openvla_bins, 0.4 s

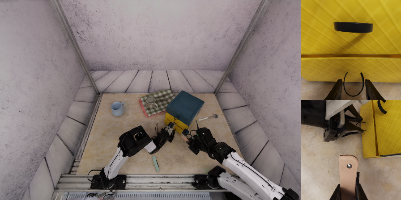R 245 264 804, -31 13 94, 65 -69 31, 22. L 165 222 951, 60 -34 72, 77 47 -43, 30. Camera 903, 0 -66 -75

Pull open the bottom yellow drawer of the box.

128 128 128 128 128 128 0 87 162 98 126 128 126 37
